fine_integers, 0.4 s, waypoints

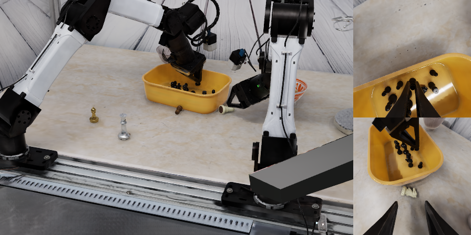R 401 -145 48, 37 65 -66, 87 -50 0, 55. L 497 -1 52, 44 -24 -87, -51 -86 -2, 9. Camera -965 -406 731, 84 27 -47, 30 -95 0
40097,-14492,4841,-21955,-12680,-9894,5475,49706,-50,5166,28172,-7840,7629,857

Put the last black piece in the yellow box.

40073,-14418,5278,-21826,-12789,-10062,5538,49500,-261,3346,27934,-7964,7622,0
